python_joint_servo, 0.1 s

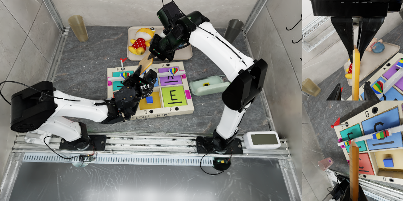R joints 38 103 105 -65 -22 57, 301 8 251, 10 56 -82, -21 -80 -57, 8. L joints -70 78 27 52 -56 35, 249 39 234, 97 -24 -2, -21 -80 -56, 28. Camera -197 -1 840, 45 1 -89, 2 -100 1
right.servo_j([0.665, 1.789, 1.829, -1.130, -0.382, 0.996])
right.gripper.move(0.008)
left.servo_j([-1.221, 1.361, 0.463, 0.903, -0.974, 0.609])
left.gripper.move(0.028)

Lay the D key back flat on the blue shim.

right.servo_j([0.665, 1.791, 1.835, -1.129, -0.385, 0.996])
right.gripper.move(0.000)
left.servo_j([-1.129, 1.034, 0.408, 0.461, -0.772, 0.519])
left.gripper.move(0.029)
